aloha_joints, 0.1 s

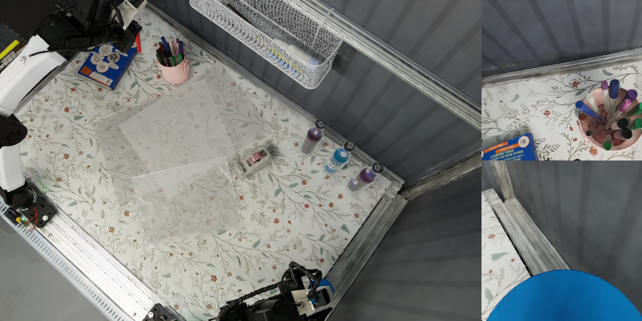R joints -35 72 35 13 0 0, 330 -521 171, 76 -50 -41, -55 -83 -1, 88. L joints -5 122 131 -53 -10 9, 567 280 275, 72 10 -68, -9 -97 -24, 12. Camera 244 -343 1120, 23 18 -96, 62 -78 0
[-0.095, 2.133, 2.294, -0.926, -0.167, 0.158, 0.13, -0.602, 1.260, 0.618, 0.224, 0.003, -0.001, 0.95]

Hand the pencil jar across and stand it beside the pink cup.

[-0.085, 2.154, 2.380, -1.038, -0.150, 0.402, 0.00, -0.604, 1.273, 0.616, 0.234, 0.001, -0.006, 0.94]
